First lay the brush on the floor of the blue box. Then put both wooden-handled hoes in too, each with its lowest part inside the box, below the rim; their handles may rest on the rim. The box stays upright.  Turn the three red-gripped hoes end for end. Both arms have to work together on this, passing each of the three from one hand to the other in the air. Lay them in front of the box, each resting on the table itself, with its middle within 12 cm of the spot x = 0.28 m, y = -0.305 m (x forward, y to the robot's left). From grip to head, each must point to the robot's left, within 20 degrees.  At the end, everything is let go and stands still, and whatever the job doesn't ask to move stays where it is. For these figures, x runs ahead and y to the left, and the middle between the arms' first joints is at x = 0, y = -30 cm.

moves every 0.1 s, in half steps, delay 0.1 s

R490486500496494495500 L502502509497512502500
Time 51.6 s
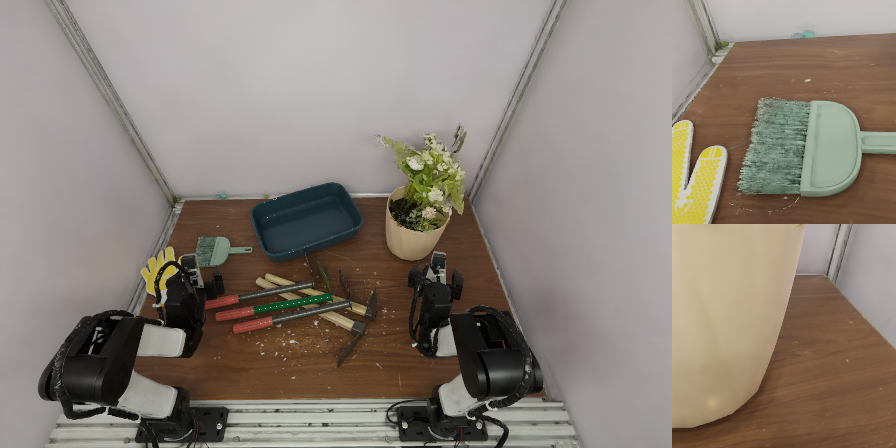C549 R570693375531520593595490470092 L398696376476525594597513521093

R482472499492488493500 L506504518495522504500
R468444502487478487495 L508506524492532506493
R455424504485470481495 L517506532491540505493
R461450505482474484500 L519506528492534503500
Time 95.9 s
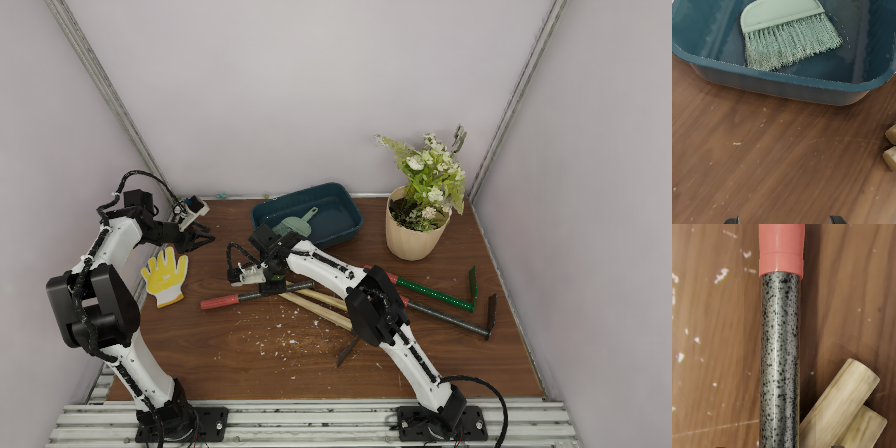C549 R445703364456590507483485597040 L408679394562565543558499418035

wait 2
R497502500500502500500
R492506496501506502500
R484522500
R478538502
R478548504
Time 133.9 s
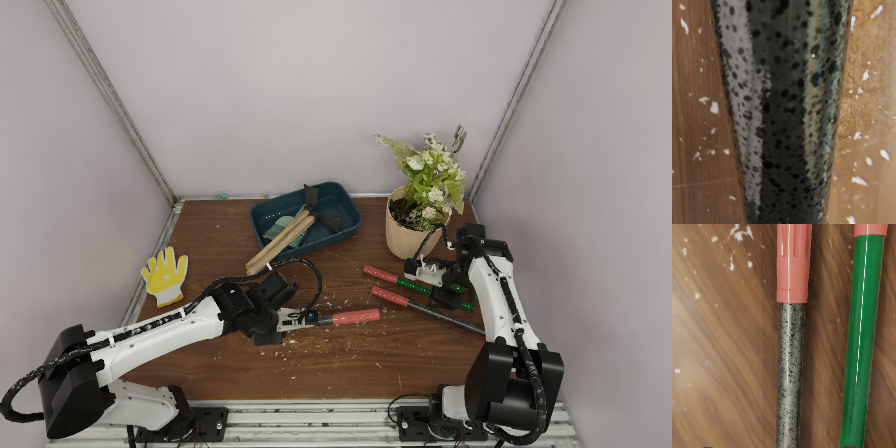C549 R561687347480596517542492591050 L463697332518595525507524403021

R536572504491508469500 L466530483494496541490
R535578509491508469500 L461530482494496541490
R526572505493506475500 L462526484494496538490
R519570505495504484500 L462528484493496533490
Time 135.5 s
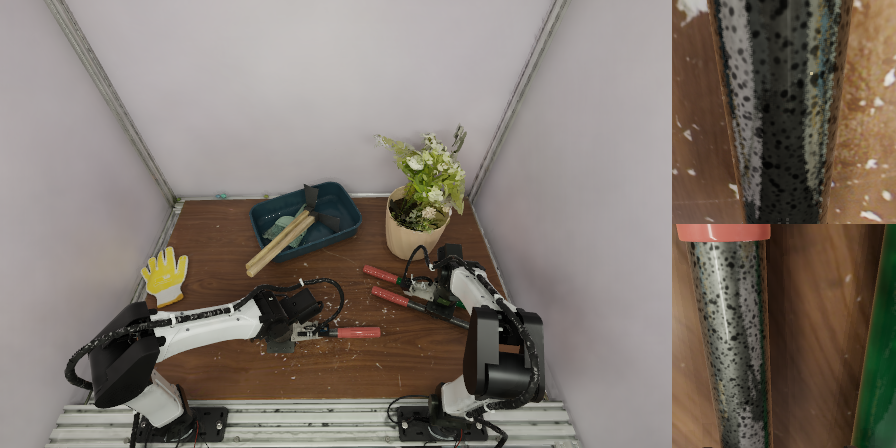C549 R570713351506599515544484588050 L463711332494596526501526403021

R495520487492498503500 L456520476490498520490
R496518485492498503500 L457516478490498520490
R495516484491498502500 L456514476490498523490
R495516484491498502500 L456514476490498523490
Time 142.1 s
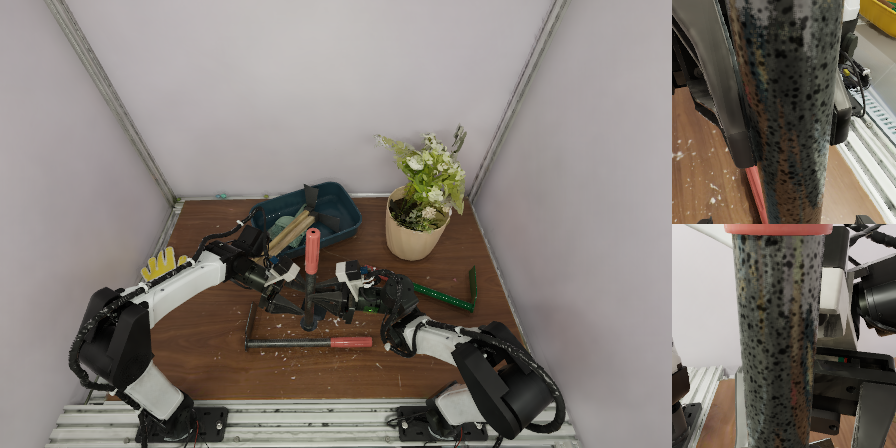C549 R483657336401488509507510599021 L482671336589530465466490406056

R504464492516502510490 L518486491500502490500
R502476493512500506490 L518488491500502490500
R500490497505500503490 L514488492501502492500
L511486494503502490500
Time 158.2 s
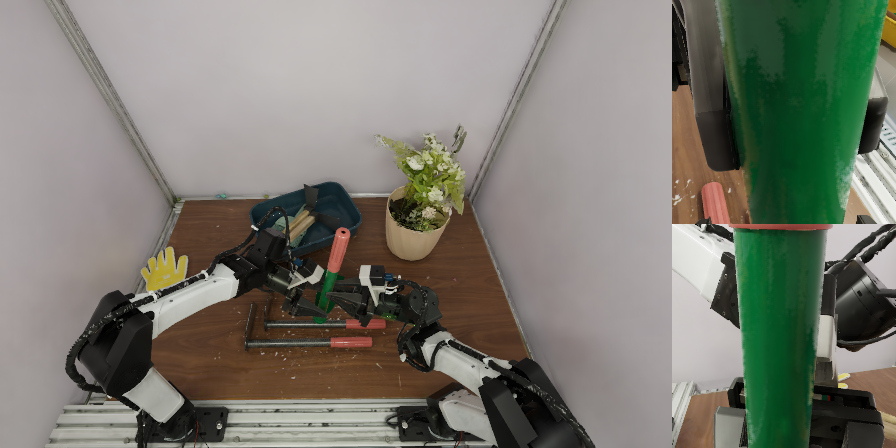C549 R494652335404482520520505598022 L496670334589528465466492406057

L499502498500500500460
L499502498500500500460
L500502500500500500462
L500500503500498500478
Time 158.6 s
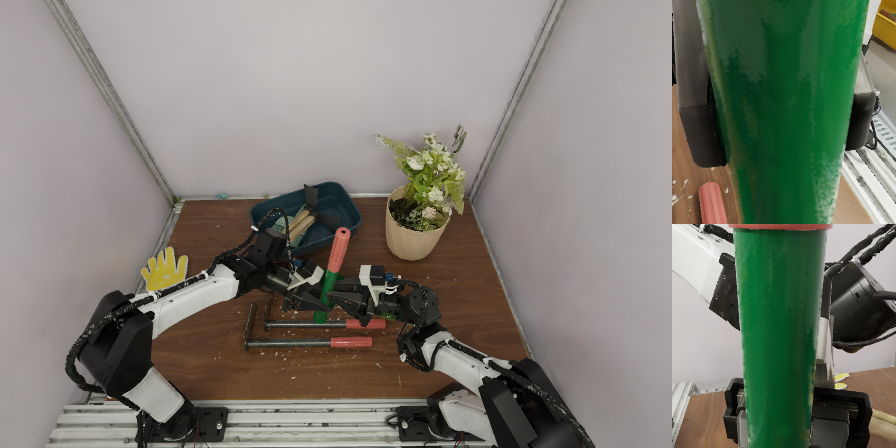C549 R494652335404482521520505598022 L495670333589527464465492407022

L500500503500498500479
L500500503500498500479
R499500498500498500529
R499500498500498500529
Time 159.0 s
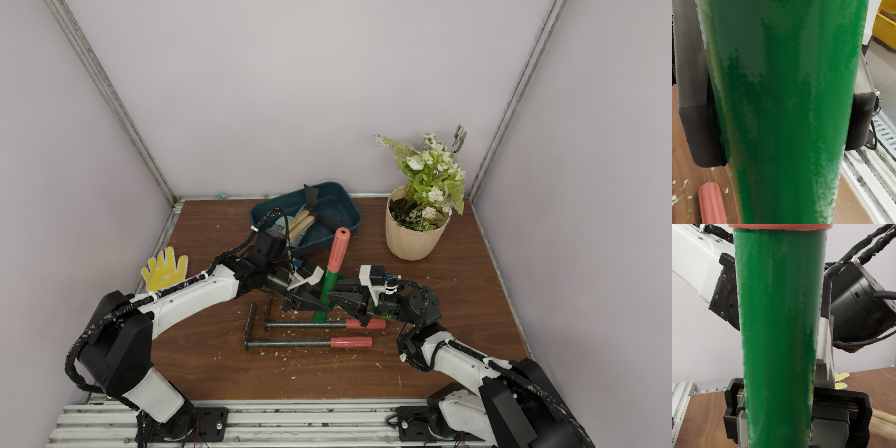C549 R494652335404482521520505598024 L495670333589527464465491407022

R499502498500498500524
R498524501491498495500 L504488505
R497536502487498493500 L505484506505502494490
R497536502485498491500 L504484505505502494490
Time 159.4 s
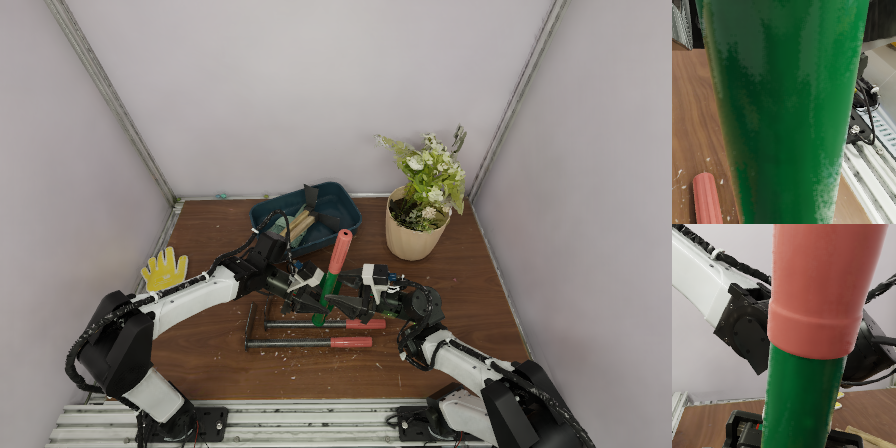C549 R494648334404478519520499598049 L495672333589529465467489406022

R497534502487498493500 L504484505505502494490
R519536498488498494500 L502490509507500499490
R541530491492498496500 L497496512508500504490
R564522488493506491500 L494506518512496516490
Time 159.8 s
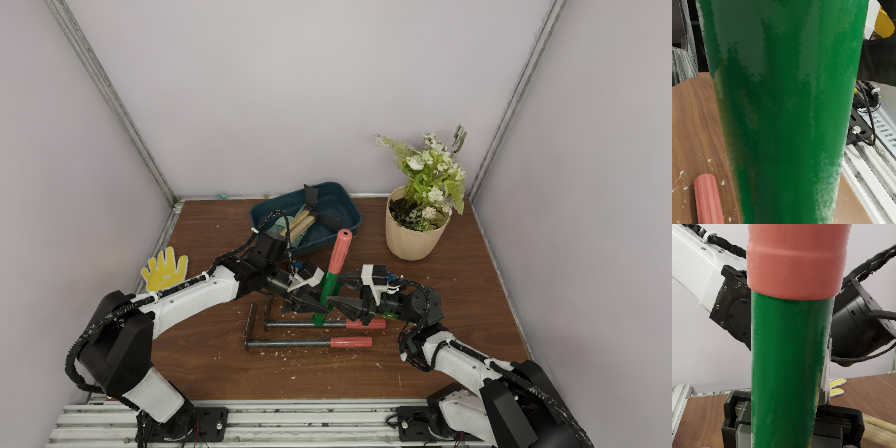C549 R496652335404482522521504598049 L495672333589529465466490406022

R576506481496508485500 L489522519515492529490
R564498475498506484500 L486532518512490531490
R563514486488506479500 L485540517510490538490
R562534502476508473500 L482544516509490541490
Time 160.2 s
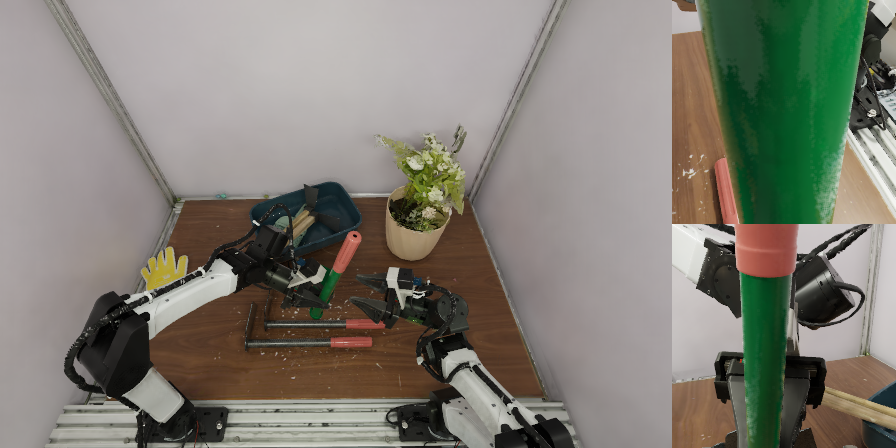C549 R508651334406485530530501595049 L495671335588537469469494405022

R565530508475510474500 L484540518511490540490
R567522508476510473506 L482544516511490540490
R568520505479508473506 L481550515510490543490
R564520504479506476500 L483548514509492541490
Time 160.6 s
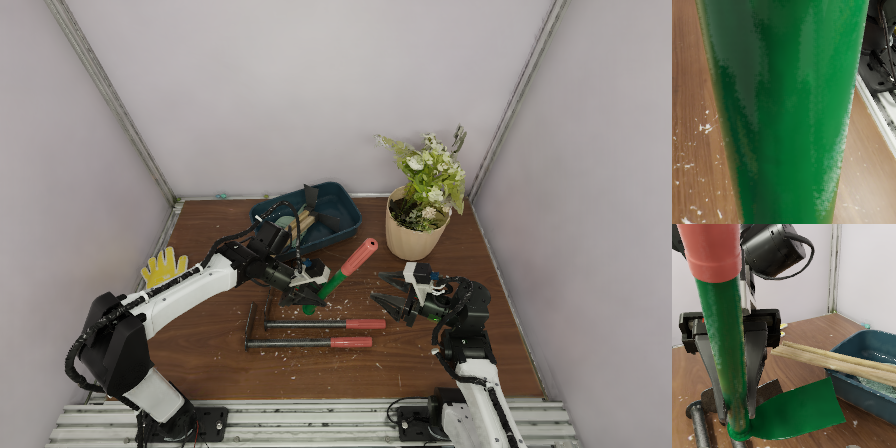C549 R522653338410501543543503590053 L492674338581554478477495403022

R561526503477506477500 L482546516510492543490
R562530502477506477500 L481544518510490543490
R556524497481506479500 L481542518509490541490
R556516494483506478500 L478542517510490543490
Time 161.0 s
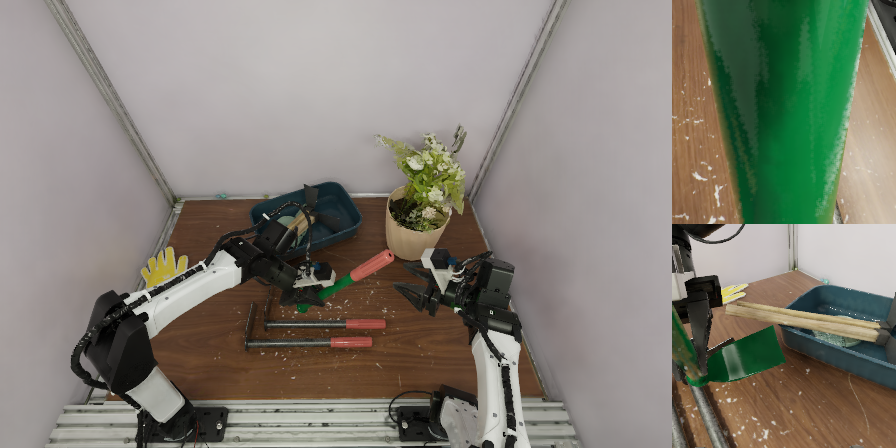C549 R536654344416518552553506584055 L491678341571569485482497402022

R558514493484508477500 L476544518512488544490
R556504497489510476500 L476542518510488543490
R560506502489512476505 L475542520509488544490
R563504506486512475505 L474542522510486545490
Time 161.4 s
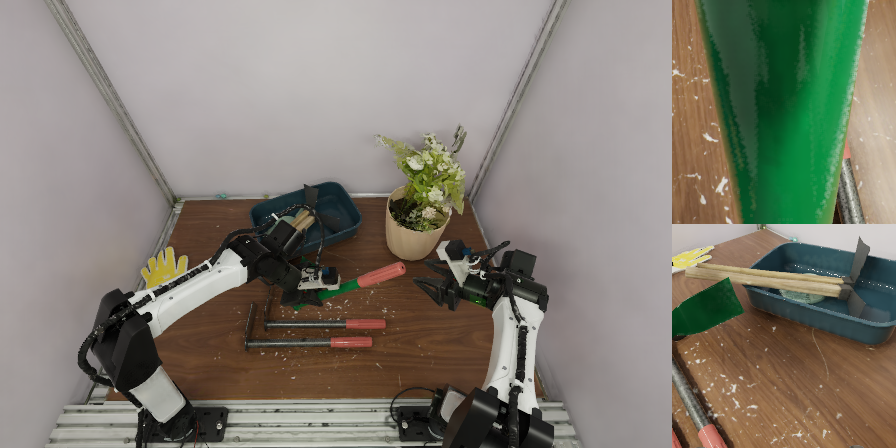C549 R548656347424532557561505579056 L489682343559581493485501401022

R560500512487512477500 L474540522510486543490
R559500514487512477500 L472542522511484547490
R558502513486514478500 L467544523513482553490
R542500508490510485500 L465546527516480559490
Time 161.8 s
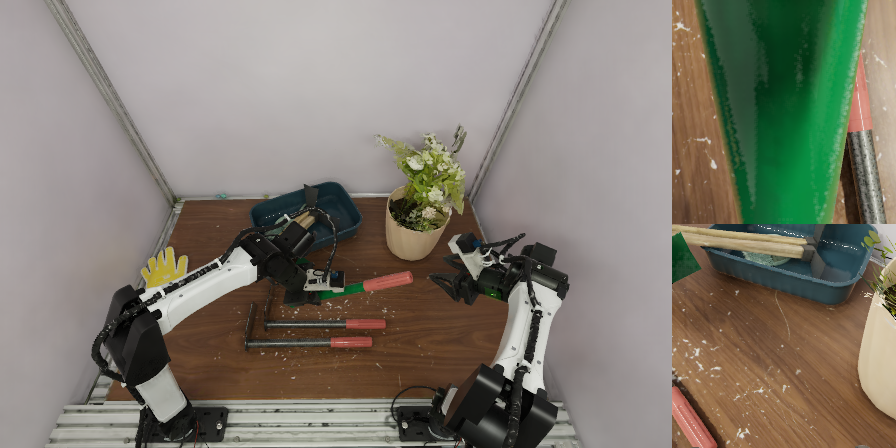C549 R559657351434545561568501573059 L488686345544590500489505401022

R520498502494504492500 L461550528518478562490
R501498494 L457550529518478562490
R496494495 L452550530519476564490
R496490498 L449546529520476565490
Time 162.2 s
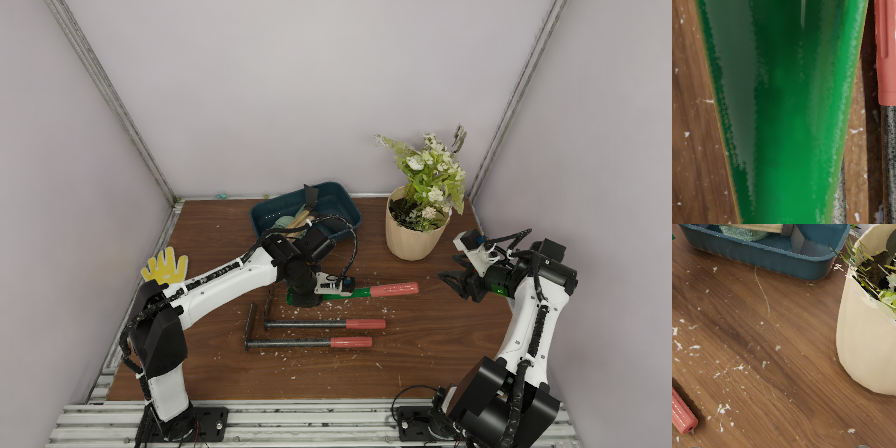C549 R563658351440551561571499571059 L487691348522597510494511401022

R494490499 L449544529523476566490
R496490498 L447546526519480556490
R496494498 L445548527517484548490
R497496500 L445556527513488536490
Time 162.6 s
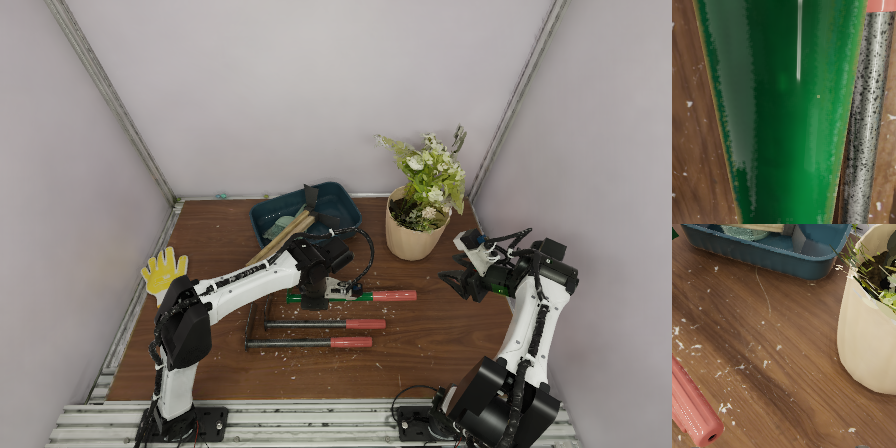C549 R563658351440551561571499571059 L485698351500598518498518402022

R498496501 L450558527509490528490
R497496502 L452564523506492523490
R498496501 L454558519504494522490
R498496501 L458554515504494522490
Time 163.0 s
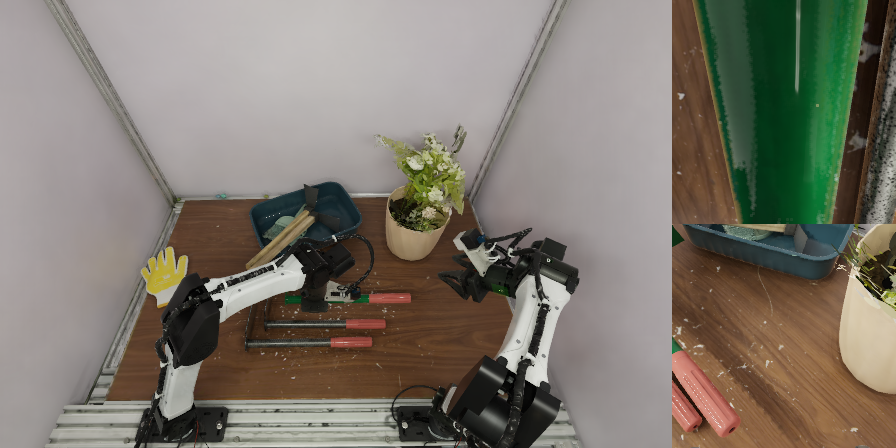C549 R563658351439551561571500571059 L483703353494598520499520402022

R498496501 L463548511505496519490
L465546510505496519490
L462546507503496520490
L462544507502496522490
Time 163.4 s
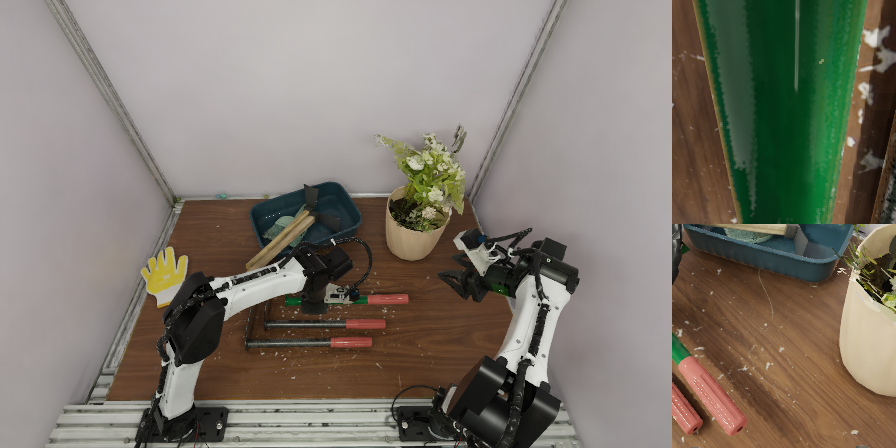C549 R563657351439551561570500571059 L483708354494598521500521402022

L461542505502496522490
L460542504502496522490
L457540503502496522490
L458536505502496522490
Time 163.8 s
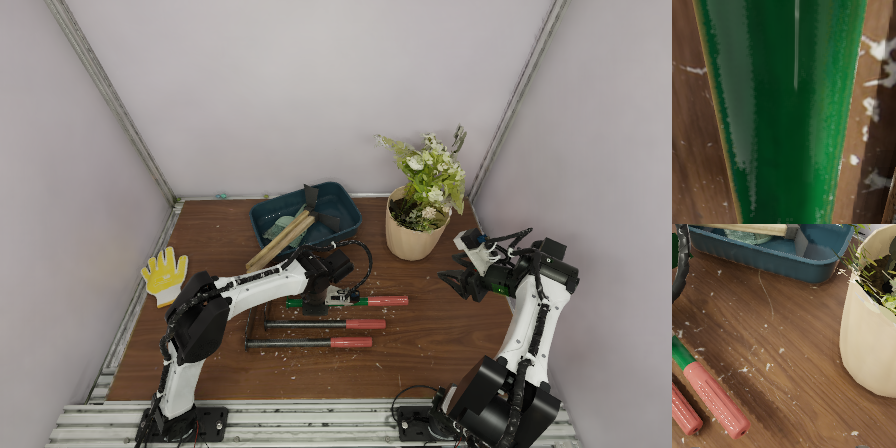C549 R563657351439550561570500571059 L483711354494598521500521402022

L458530505502496522490
L458526505502496522490
L457524503502496522490
L457524503502496522490
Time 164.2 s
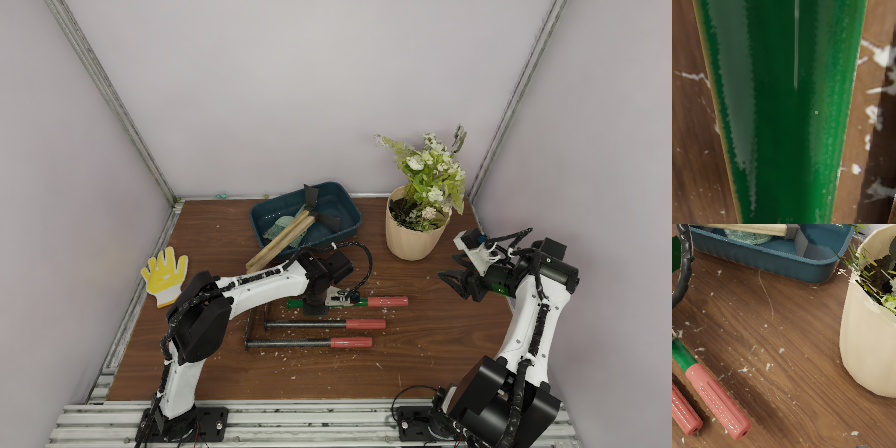C549 R563657351439550561570500571059 L483712355495598521500521402022

L456524502502496522490
L460522501500496520490
L470514501502498516490
L483504501502498509490
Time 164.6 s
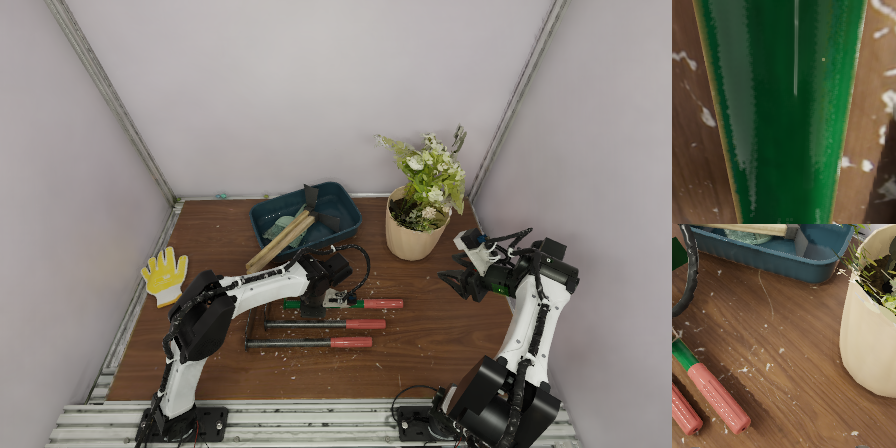C549 R563657351439550561570500571059 L480715355489597521499521402022

L492498499
L496496498
L499496498
hold
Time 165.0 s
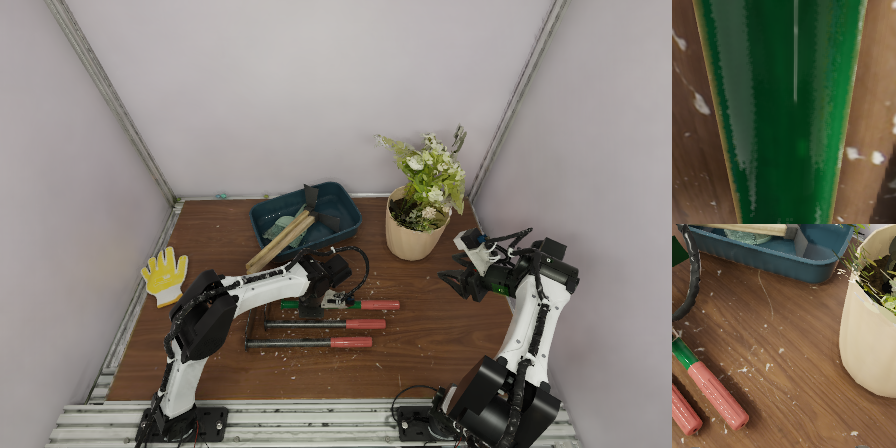C549 R563657351439550561570500571059 L478716355486596522499522403022

hold
hold
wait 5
L502498499500502500519
L502498499500500500519
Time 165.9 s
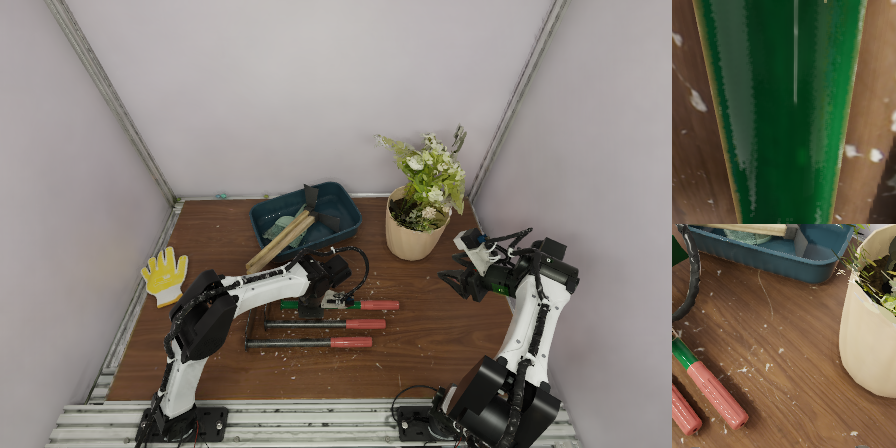C549 R563657351439550561570500571059 L478716355485596522499522402022

L502498499500500500516
hold
hold
hold
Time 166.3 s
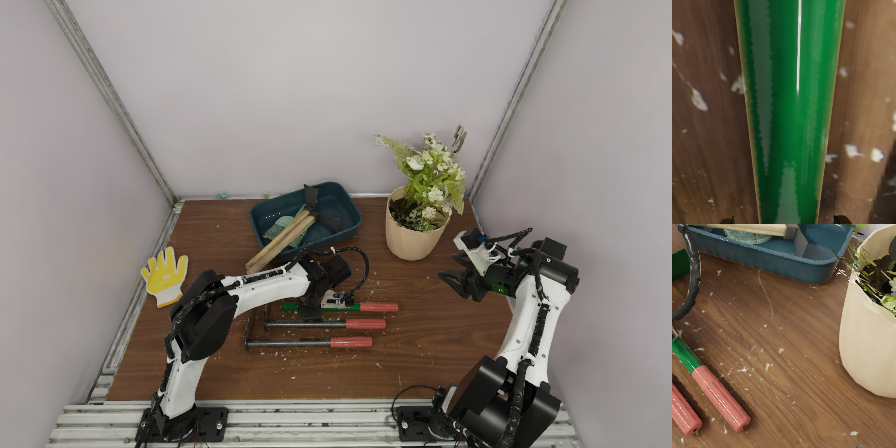C549 R563657351439550561570500571059 L478716355485596522500522403039

L503484498500502497500
L503468498503502495500
L505442496507502489500
L503424495509502488500
L494416492505500494500
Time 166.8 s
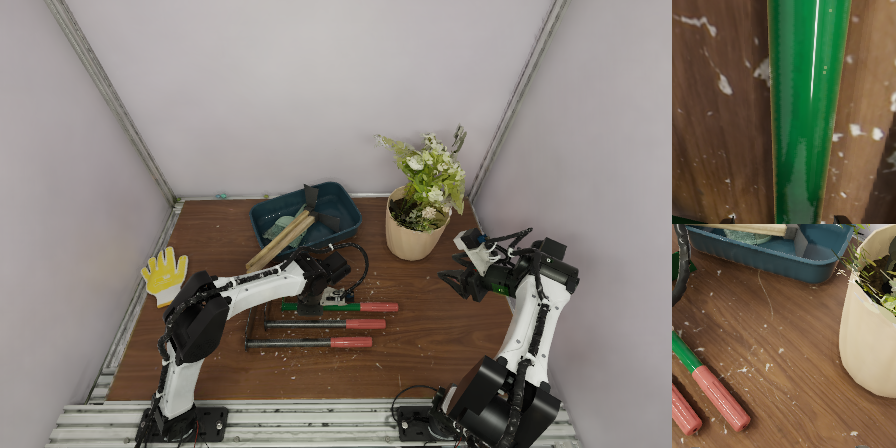C549 R563657351439550561570500571059 L478710356489596525501525403039

L483416488
L454424483497500505500
L422432475492500509500
L404446471491502512500
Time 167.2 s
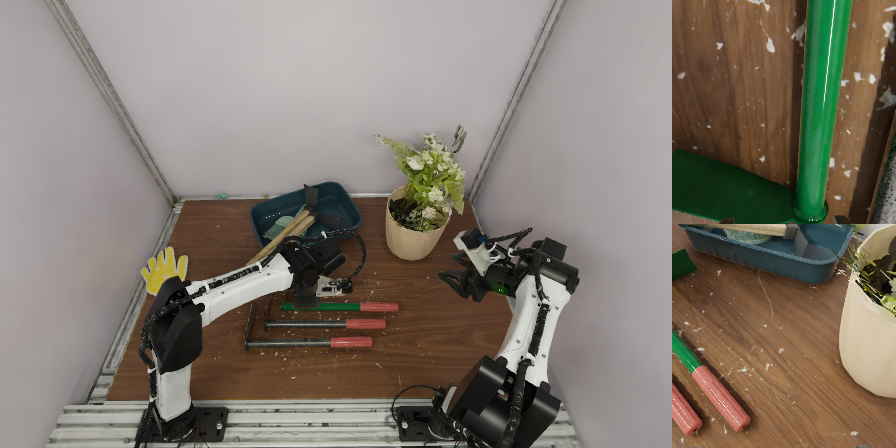C549 R563657351439550561570500571059 L476696355493596528502528404039

L397462472490502513500
L411484471488506514500
L423496473488506514500
L434500478489508511500
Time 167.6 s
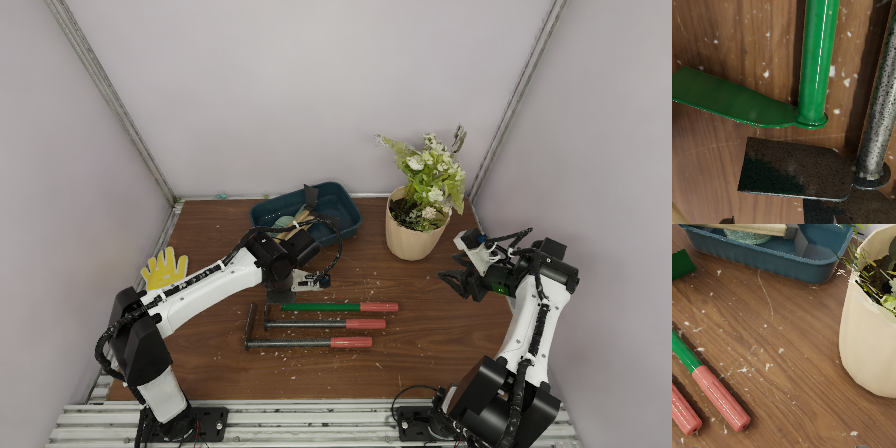C549 R563657351439550561570500571059 L463686352490596528504528404039

L441502480490506510500
L451500483492506509500
L469506486492506506500
L475510487492506506500
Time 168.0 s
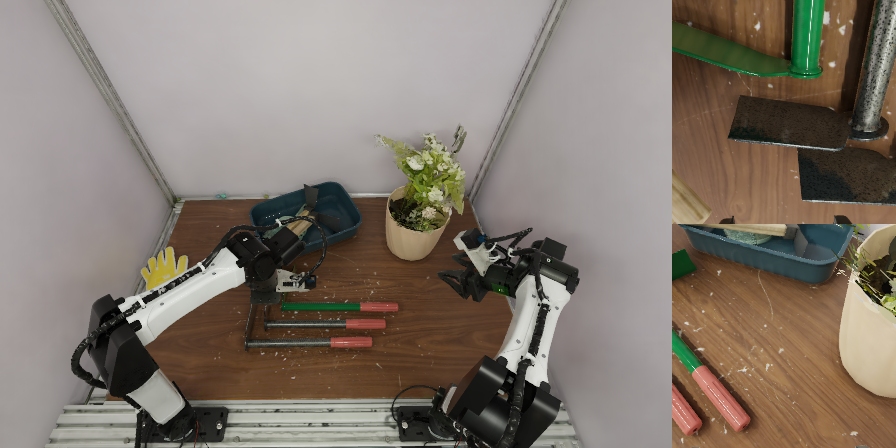C549 R563657351439550561570500571059 L455683350488596526503527404039

L476512488492506506500
L475512487491506507500
L475508487492504506500
L475508487492504506500
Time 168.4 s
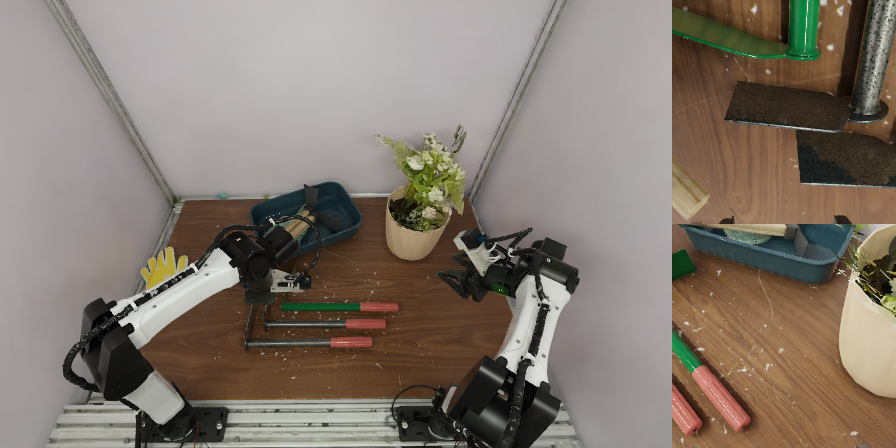C549 R563657351439550561570500571059 L452682350488596526502526404039

L475510487492504506500
L476510488492504506500
L484512490492506506500
L488514491491506505500
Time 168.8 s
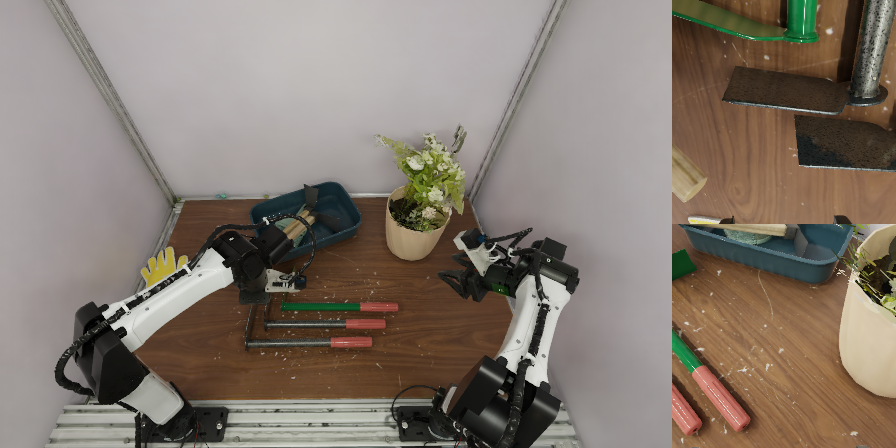C549 R563657351439550561570500571059 L449681349487596526502526404039

L491516492492504503500
L494516492492504503500
L495516491492504503500
L495516491492504503500
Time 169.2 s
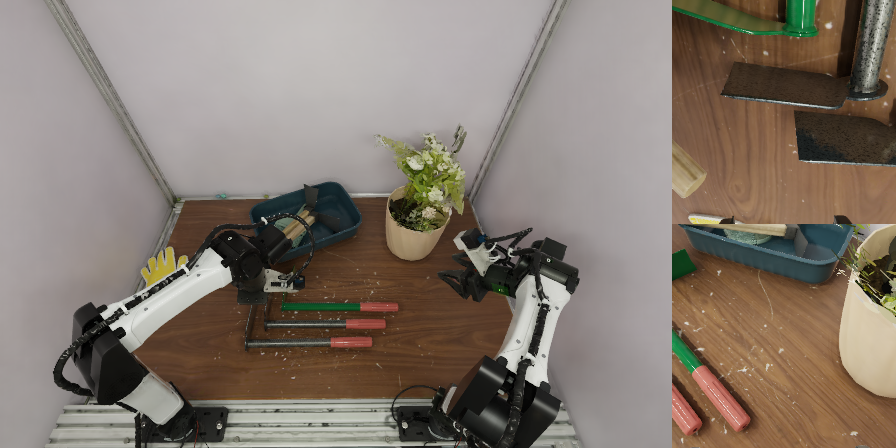C549 R563657351439550561570500571059 L448681349487596525501526403039

L497514492494504502500
L498510494
L500506497
hold
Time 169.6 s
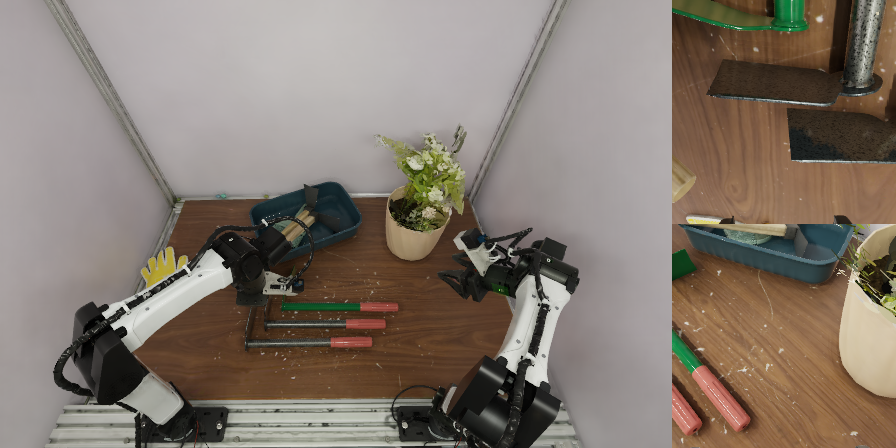C549 R563657351439550561570500571059 L447682348486596524499524403039

hold
hold
hold
hold
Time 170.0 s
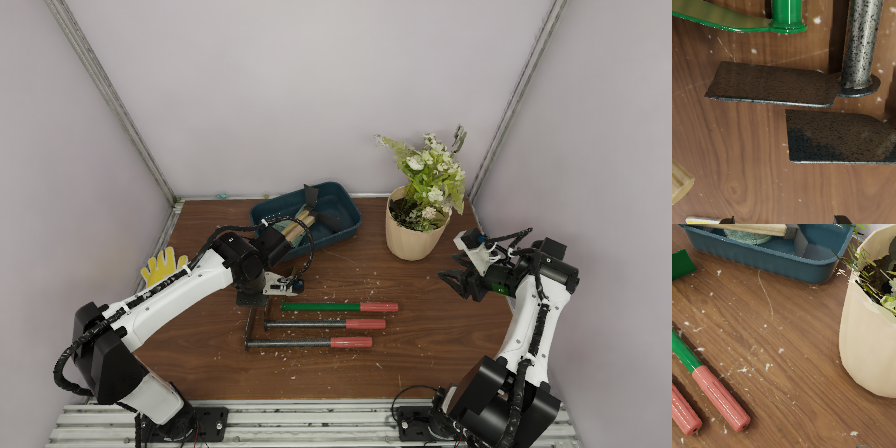C549 R563657351439550561570500571059 L448682348486596523499523403039

hold
hold
hold
hold
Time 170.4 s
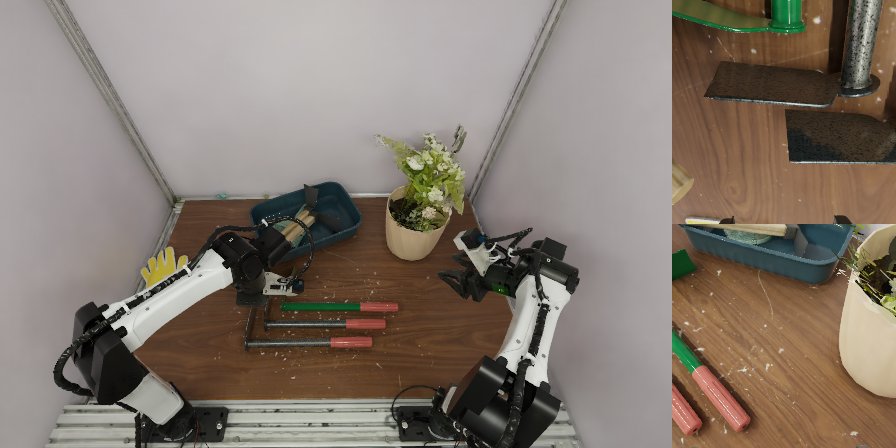C549 R563657351439550561570500571059 L448682348486596523499523403039

hold
hold
hold
hold
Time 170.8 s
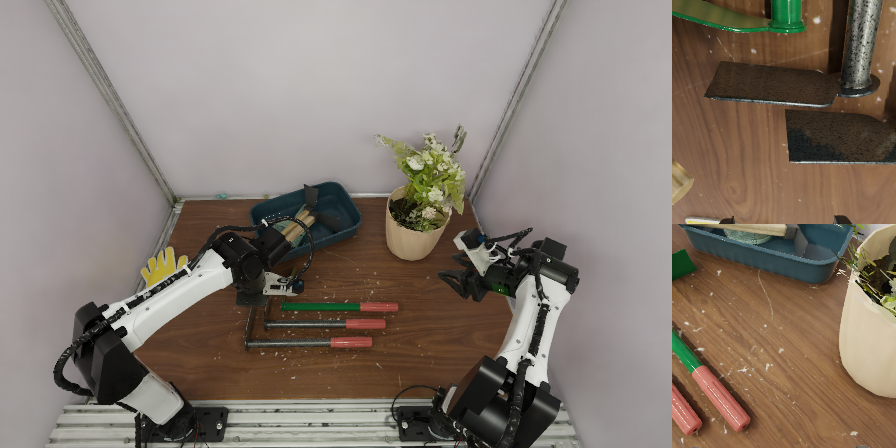C549 R563657351439550561570500571059 L448682348486596523499523403039

done
